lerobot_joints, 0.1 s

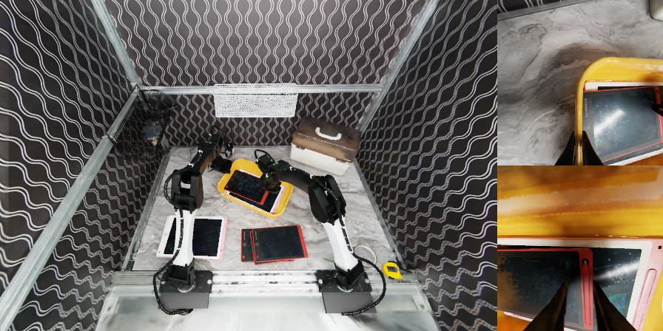R joints 34 131 105 -48 4 62, 420 -31 28, 24 8 -97, -45 -87 -19, 36. L joints -10 136 118 -58 17 14, 505 172 66, 19 -31 -93, -46 -87 20, 9. Camera -133 59 897, 63 0 -77, 0 -100 -1
{"right_j1.pos": 34.3, "right_j2.pos": 131.4, "right_j3.pos": 104.5, "right_j4.pos": -48.1, "right_j5.pos": 4.2, "right_j6.pos": 61.9, "right_grip.pos": 38, "left_j1.pos": -10.0, "left_j2.pos": 135.7, "left_j3.pos": 118.2, "left_j4.pos": -57.5, "left_j5.pos": 16.6, "left_j6.pos": 14.1, "left_grip.pos": 9}

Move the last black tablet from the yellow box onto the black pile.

{"right_j1.pos": 34.9, "right_j2.pos": 133.2, "right_j3.pos": 103.2, "right_j4.pos": -41.5, "right_j5.pos": -0.9, "right_j6.pos": 62.0, "right_grip.pos": 37, "left_j1.pos": -11.9, "left_j2.pos": 135.6, "left_j3.pos": 117.3, "left_j4.pos": -58.3, "left_j5.pos": 17.8, "left_j6.pos": 13.3, "left_grip.pos": 0}
